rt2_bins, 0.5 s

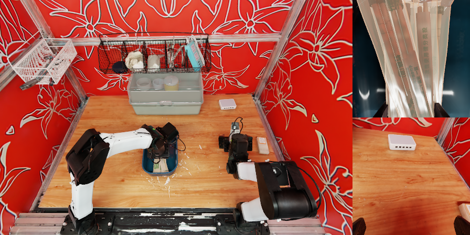R 364 -337 86, 88 -25 -41, -17 -96 22, 97. L 300 37 20, 23 4 -97, 4 -100 -3, 48. Camera -119 -67 805, 65 2 -76, 1 -100 -2

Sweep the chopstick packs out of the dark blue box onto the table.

0 128 128 128 128 128 128 2 128 128 128 128 128 128 243
